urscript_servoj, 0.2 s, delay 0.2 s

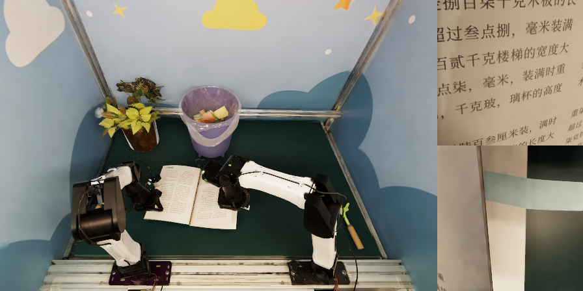R joints 58 113 96 -79 2 65, 196 -14 102, -1 -11 -99, -14 -98 11, 0. L joints 13 94 49 -56 28 21, 222 274 29, -8 -50 -86, -9 -86 50, 0. Camera -146 73 872, 64 -3 -77, -1 -100 4
servoj([1.0044, 1.9716, 1.6763, -1.3744, 0.0430, 1.1423]) # right
rq_move(255) # right
servoj([0.2266, 1.6483, 0.8620, -0.9771, 0.4965, 0.3648]) # left
rq_move(255) # left

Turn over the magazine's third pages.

servoj([0.9893, 1.7988, 1.5663, -1.0528, -0.1430, 1.1534]) # right
servoj([0.2109, 1.6609, 0.8364, -0.9320, 0.4931, 0.3651]) # left
